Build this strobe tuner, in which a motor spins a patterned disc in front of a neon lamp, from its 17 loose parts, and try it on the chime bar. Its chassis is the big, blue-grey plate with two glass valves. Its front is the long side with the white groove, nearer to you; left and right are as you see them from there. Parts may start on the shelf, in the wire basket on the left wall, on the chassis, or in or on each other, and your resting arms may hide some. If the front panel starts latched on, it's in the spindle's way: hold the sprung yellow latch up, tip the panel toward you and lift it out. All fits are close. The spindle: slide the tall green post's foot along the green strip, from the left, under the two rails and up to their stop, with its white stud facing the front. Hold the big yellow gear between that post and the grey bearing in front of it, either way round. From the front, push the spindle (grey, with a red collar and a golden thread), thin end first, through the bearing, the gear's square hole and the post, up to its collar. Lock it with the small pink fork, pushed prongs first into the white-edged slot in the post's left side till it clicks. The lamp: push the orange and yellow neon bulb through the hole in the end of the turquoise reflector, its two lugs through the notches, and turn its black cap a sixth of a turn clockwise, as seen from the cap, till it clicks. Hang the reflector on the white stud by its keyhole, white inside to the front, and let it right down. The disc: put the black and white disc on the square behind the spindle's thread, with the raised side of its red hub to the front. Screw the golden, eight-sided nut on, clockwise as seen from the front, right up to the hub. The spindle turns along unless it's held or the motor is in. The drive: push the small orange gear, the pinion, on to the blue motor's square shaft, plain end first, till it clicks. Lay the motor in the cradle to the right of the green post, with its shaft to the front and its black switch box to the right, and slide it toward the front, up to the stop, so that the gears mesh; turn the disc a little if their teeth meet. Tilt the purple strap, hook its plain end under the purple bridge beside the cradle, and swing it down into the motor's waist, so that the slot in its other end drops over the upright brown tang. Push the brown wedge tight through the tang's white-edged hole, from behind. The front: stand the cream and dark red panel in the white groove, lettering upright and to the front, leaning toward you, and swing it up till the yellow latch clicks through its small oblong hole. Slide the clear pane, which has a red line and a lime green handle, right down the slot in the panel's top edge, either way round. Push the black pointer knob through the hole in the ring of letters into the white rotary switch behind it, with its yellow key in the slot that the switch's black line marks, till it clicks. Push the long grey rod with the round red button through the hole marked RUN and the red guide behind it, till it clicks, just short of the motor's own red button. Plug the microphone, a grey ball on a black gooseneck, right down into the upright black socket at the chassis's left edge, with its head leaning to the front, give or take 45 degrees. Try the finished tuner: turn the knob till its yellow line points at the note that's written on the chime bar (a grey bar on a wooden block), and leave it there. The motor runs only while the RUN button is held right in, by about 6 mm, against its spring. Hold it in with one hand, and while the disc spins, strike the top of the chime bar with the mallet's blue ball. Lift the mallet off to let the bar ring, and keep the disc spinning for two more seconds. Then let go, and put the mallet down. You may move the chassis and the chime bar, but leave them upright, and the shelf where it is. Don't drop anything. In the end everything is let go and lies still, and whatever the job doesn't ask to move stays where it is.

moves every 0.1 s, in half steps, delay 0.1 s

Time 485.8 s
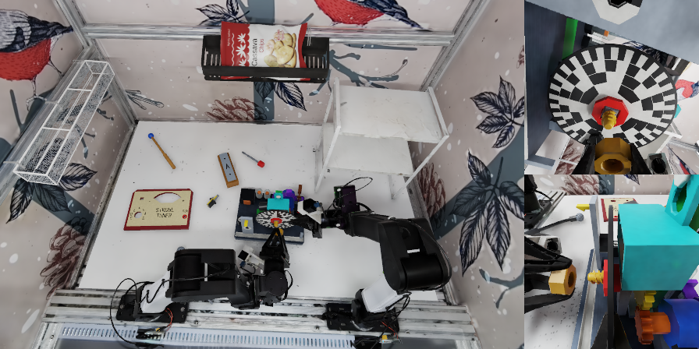C558 R523714340406533509509500600003 L513711332514503599466406508027

R500498504 L484520507502494502490
R502498504 L484520507500494502490
R502498504 L486512507
R500498504 L492504504
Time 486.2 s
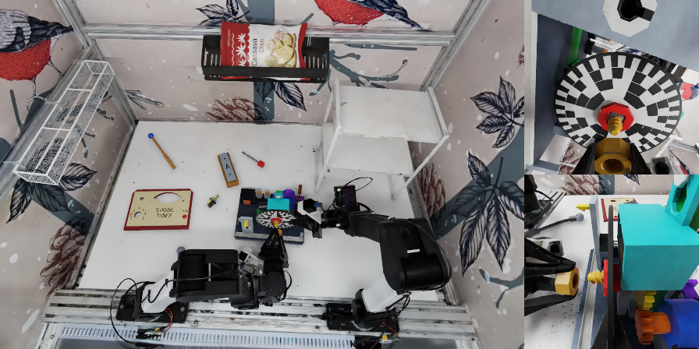C558 R523714340406533509509500600003 L512713332512503599466406507027

R500498504 L496502502
R500498504
R500498504
R500498504
R500498504
R500498504 L500502506500500500507
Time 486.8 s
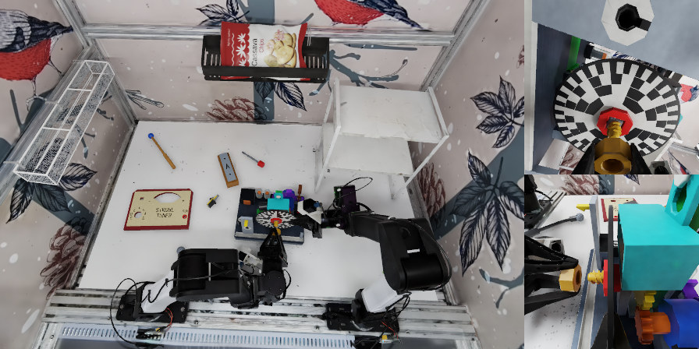C558 R523714340406533509509500600003 L511713333511503599466406507027

R502498504 L501500510
R500498504 L503500516
R500498504 L505498516
R502498504 L509498510
